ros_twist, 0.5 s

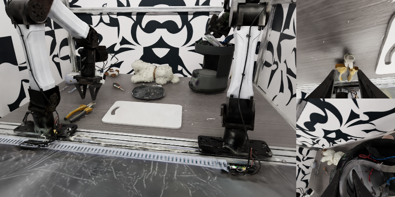R 531 -264 284, 71 42 -56, 6 -84 -54, 25. L 209 241 56, -15 3 -99, -21 -98 0, 45. Camera -550 -138 393, 91 15 -39, 16 -99 0

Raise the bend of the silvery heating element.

right_twist: {linear: {x: 0.004, y: -0.031, z: 0.022}, angular: {x: 0.48, y: 0.01, z: -0.02}}
right_gripper: {position: 0.000}
left_twist: {linear: {x: 0.000, y: 0.000, z: 0.000}, angular: {x: 0.00, y: 0.00, z: 0.00}}
left_gripper: {position: 0.046}
